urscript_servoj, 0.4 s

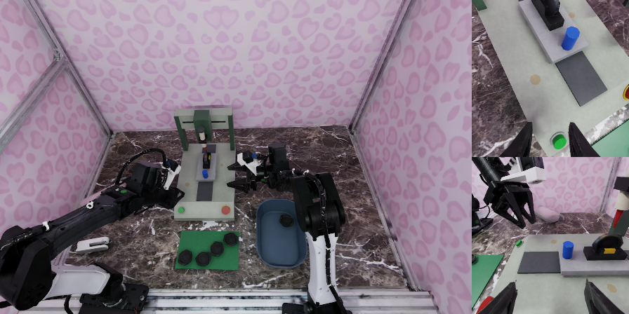R joints 17 125 74 16 -76 -33, 396 -10 126, -10 99 -13, 99 10 -2, 67. L joints -20 73 43 -19 6 -2, 315 168 117, 56 -33 -76, -39 -92 11, 39. Camera -123 -116 898, 62 10 -78, 12 -99 -3
servoj([0.2955, 2.1743, 1.2980, 0.2780, -1.3326, -0.5732]) # right
rq_move(74) # right
servoj([-0.3430, 1.2792, 0.7459, -0.3281, 0.1050, -0.0302]) # left
rq_move(150) # left

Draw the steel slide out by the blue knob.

rq_move(72) # right
servoj([-0.1801, 1.4837, 0.8846, -0.2533, 0.5494, 0.4143]) # left
rq_move(147) # left
